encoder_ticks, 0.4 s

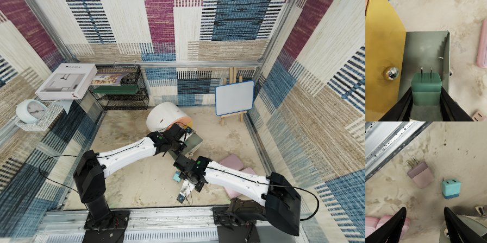R joints 55 79 51 -53 2 -89, 148 -100 73, 9 11 -99, 57 81 14, 73. L joints -50 108 87 -36 -7 3, 326 -58 127, 41 -35 -84, -75 -65 -10, 41. Camera -42 -62 800, 63 -1 -78, -3 -100 -1
2677,2945,2629,1443,2066,1031,73,1475,3279,3041,1643,1972,2078,41

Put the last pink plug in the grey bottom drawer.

2677,2945,2629,1443,2066,1031,74,1493,3331,3007,1726,1975,2101,29
